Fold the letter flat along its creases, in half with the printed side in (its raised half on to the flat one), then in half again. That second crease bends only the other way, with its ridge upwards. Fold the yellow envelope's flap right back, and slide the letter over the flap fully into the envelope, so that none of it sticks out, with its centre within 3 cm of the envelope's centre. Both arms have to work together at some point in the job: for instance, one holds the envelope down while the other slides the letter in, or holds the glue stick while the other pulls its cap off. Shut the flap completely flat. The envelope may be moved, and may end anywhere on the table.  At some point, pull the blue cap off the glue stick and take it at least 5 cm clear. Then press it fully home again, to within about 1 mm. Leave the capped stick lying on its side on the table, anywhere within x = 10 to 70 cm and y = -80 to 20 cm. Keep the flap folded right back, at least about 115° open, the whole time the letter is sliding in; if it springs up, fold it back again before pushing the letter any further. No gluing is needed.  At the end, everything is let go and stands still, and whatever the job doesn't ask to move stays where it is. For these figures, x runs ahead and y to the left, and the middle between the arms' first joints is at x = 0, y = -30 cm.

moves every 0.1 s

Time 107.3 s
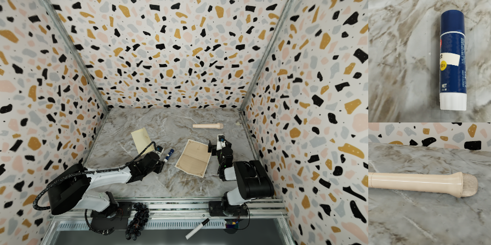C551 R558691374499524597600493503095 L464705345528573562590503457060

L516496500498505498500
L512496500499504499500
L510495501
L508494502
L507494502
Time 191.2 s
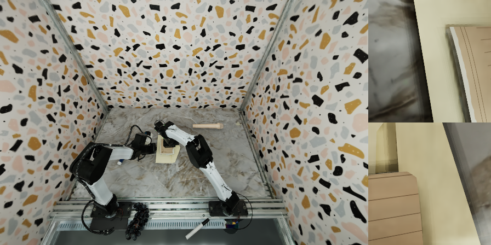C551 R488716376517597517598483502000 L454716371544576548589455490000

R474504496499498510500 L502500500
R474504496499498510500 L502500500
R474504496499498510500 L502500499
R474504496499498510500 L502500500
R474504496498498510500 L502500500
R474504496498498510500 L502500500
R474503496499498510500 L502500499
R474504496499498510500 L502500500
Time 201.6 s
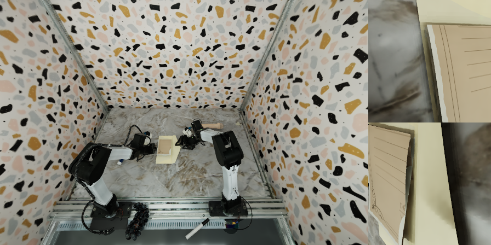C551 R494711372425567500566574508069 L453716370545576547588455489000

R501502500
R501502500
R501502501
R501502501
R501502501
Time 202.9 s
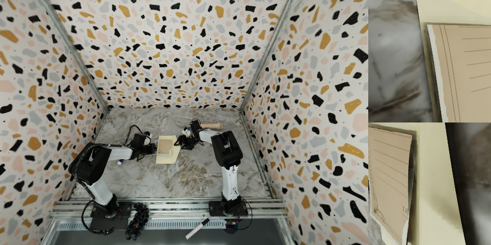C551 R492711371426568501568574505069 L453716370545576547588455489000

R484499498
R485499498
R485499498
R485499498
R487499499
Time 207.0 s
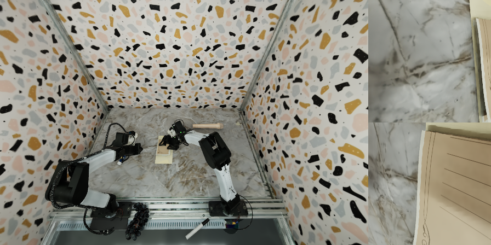C551 R469709369426568501568574505069 L433705363538579548591458497000

R533465487 L510492498503507495500
R532461494 L511492500503507495500
R528460500504500503500 L511491502504506495500
R524463500504500503500 L510491503504505495500
R519467497504499504500 L509491504504504496500
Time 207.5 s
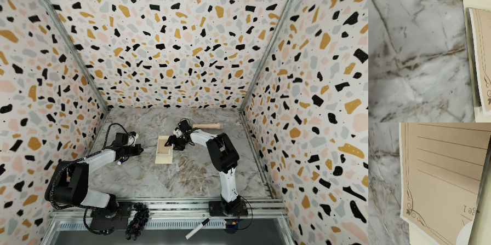C551 R479705367429571500571571502069 L435705361542579545590456493000

R515468496504498504500 L506492504504503497500
R513468497504498505500 L504493505504502498500
R511467499504498505500 L502494504503501499500
R511467499504498505500 L501496503
R511467498504498506500 L500497502
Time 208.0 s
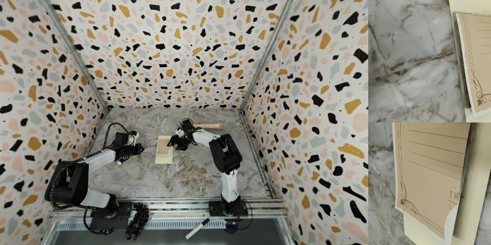C551 R483704366430572500572570503069 L436704362545577546588454490000

R510468498504498506500 L499498502
R507469498503498506500
R504470499503498506500
R503471499503499506500
R502470500504499506500
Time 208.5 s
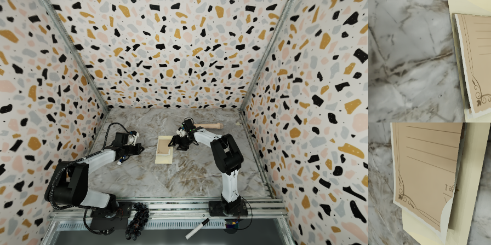C551 R484703365430572499571570503069 L436704362545576547588454490000

R502470500504499506500
R502473500504499505500
R501482500503499504500
R500493499
hold
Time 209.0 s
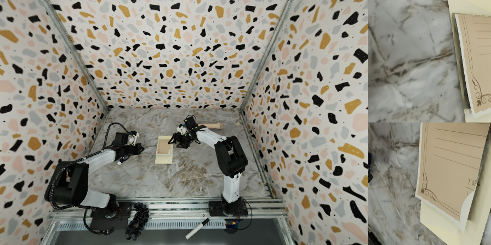C551 R485695366426567502567574506069 L436704362545576547588454490000

R500502500
R500503500
R500503500
R500503500
R500502501
R500502501
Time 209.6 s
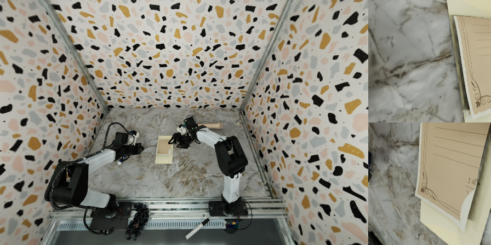C551 R485695365426567501567574506069 L436703363545576547588454489000

R500502501
hold
hold
hold
hold
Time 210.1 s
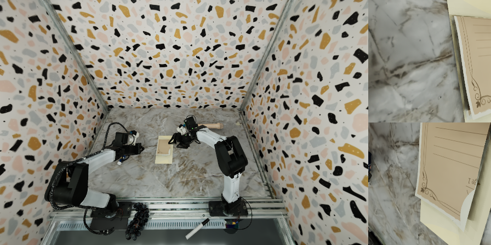C551 R485695365426567501567574506069 L436703363545576547588455489000

hold
hold
hold
hold
hold
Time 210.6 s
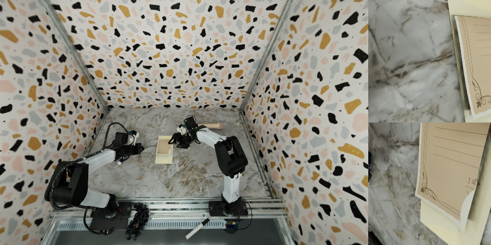C551 R485695365426567501567574506069 L436703363544576547589455490000

done
